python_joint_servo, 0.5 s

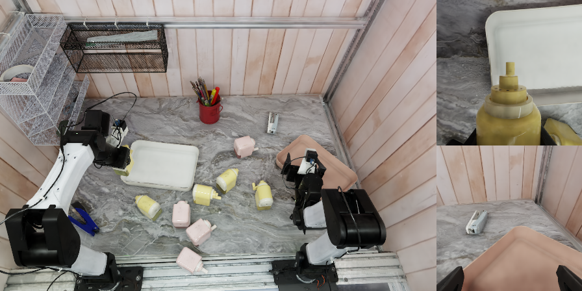R joints -2 91 9 73 10 2, 355 -344 108, 97 -20 -14, -21 -98 -1, 94. L joints -2 86 73 -57 5 12, 342 282 151, 33 -8 -94, -24 -97 0, 47. Camera -125 -12 932, 55 -3 -83, -4 -100 1
right.servo_j([-0.033, 1.580, 0.159, 1.271, 0.175, 0.032])
right.gripper.move(0.094)
left.servo_j([-0.030, 1.507, 1.281, -0.992, 0.080, 0.201])
left.gripper.move(0.047)

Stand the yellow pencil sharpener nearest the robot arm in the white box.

left.servo_j([-0.091, 1.791, 1.520, -0.930, 0.026, 0.064])
left.gripper.move(0.003)
